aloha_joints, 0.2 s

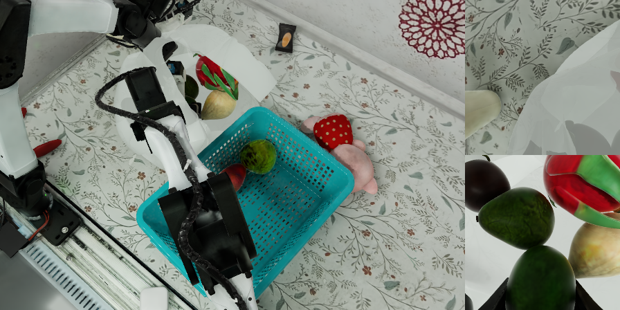R joints 62 144 120 -31 23 23, 346 200 40, 60 27 -76, 50 -86 9, 57. L joints 3 109 72 -25 -10 15, 446 352 66, 46 19 -87, -12 -95 -27, 3. Camera 7 -204 795, 38 30 -88, 62 -79 0
[0.046, 1.903, 1.254, -0.445, -0.178, 0.269, 0.03, 1.083, 2.522, 2.093, -0.549, 0.402, 0.405, 0.61]

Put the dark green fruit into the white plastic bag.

[0.046, 1.903, 1.254, -0.445, -0.178, 0.269, 0.00, 1.080, 2.521, 2.054, -0.379, 0.373, 0.417, 0.41]
